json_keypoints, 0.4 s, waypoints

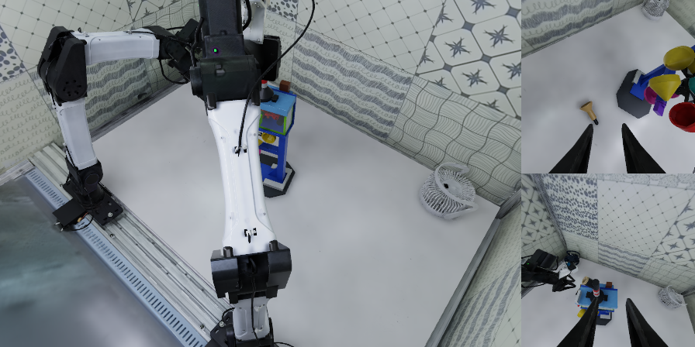R 333 -51 486, 89 28 -36, 33 -94 9, 33. L 430 185 172, 37 -54 -76, -66 -73 19, 37. Camera -112 -423 856, 46 40 -79, 66 -75 0
{"right": {"points": [226.2, -85.1, 529.2, 324.0, -26.1, 483.5, 341.8, -76.2, 488.3]}, "left": {"points": [385.5, 249.2, 263.5, 411.2, 164.2, 177.9, 448.7, 205.5, 167.0]}}

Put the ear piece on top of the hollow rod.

{"right": {"points": [228.7, -82.0, 528.8, 325.7, -21.7, 482.9, 344.4, -72.6, 488.0]}, "left": {"points": [416.1, 219.0, 213.7, 427.0, 169.9, 101.2, 446.3, 222.1, 94.3]}}
